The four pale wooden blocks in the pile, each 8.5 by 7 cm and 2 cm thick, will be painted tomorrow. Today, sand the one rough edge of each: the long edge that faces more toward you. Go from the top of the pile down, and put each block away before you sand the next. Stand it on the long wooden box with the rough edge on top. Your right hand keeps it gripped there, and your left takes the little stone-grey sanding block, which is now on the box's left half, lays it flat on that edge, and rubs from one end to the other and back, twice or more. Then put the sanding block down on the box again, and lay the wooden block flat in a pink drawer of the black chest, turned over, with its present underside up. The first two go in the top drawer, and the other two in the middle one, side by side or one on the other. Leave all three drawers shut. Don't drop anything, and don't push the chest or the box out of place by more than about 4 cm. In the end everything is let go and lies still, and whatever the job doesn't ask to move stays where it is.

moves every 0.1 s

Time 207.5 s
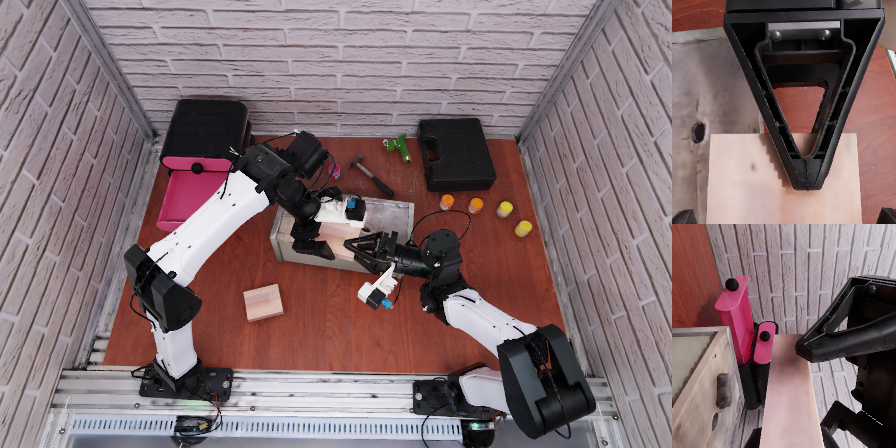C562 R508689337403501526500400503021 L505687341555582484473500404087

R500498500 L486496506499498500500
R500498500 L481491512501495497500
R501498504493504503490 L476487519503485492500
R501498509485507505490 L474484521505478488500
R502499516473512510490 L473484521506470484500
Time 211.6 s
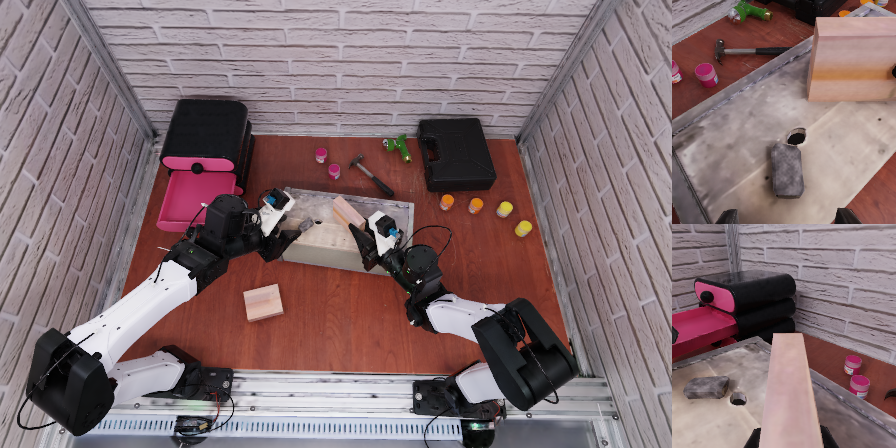C562 R514696357436501577577499564021 L479697356565553554564500423046

R500507499
R499506499
R499506499
R499505499
R499505499
R500505499
R500504499
R499504499
R499504499
R499504499
R499504499
R499504499
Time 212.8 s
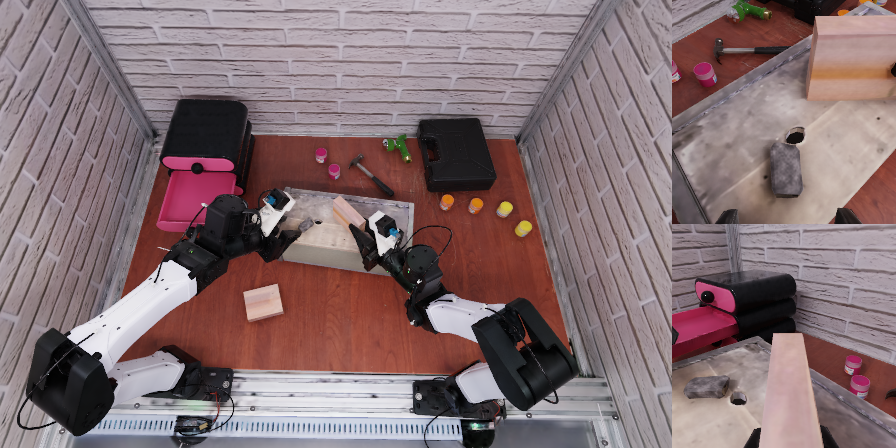C562 R514696357435501576576499565021 L479697356565554554564499423046

R499504499
R499504499 L502501503501498500500
R499504500 L504502507502496499500
R500504500 L507507511502495499500
R499504500 L510512514502494499500
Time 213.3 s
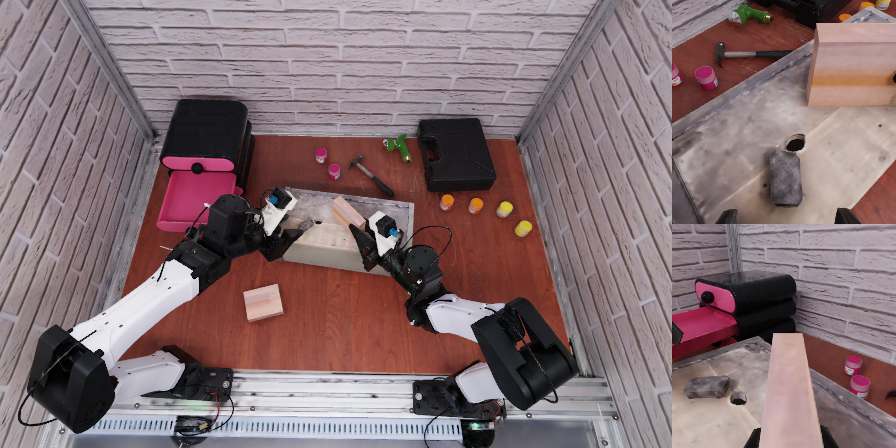C562 R514696357435501576576500565021 L481698357565553555565500424046

R499504499 L511516514501495500500
R499503500 L510516513501496500500
R499503500 L508513513501497500500
R500503500 L508510512
R500503500 L507509511
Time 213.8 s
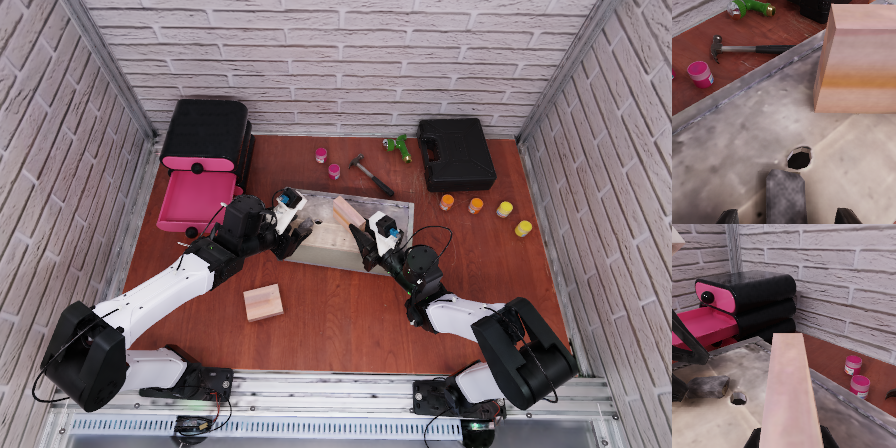C562 R514696357435501576576500565021 L485703360563554555566499425046

R499503500 L507507510
R499503499 L505504509501498500500
R499503500 L504503508
R499503500 L503500506
R499503500 L502497506502498499500
